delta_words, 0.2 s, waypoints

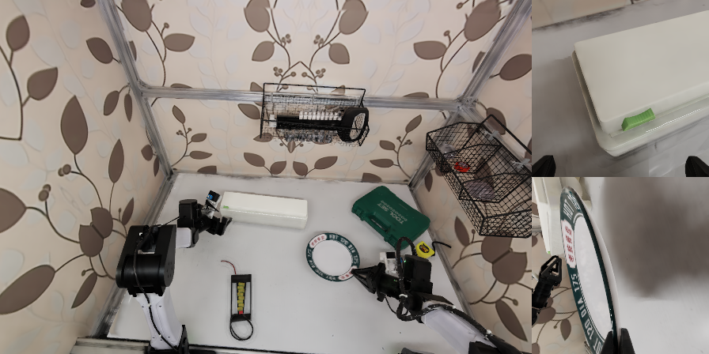R 294 795 350, -65 51 57, 37 86 -35, 2. L -173 810 584, 43 55 72, 86 -1 -50, 91. Camera 872, 1 72 70, 100 -1 0

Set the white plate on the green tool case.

R right 4 up 1 away 3 cw 1 close 2 L right 0 open 1
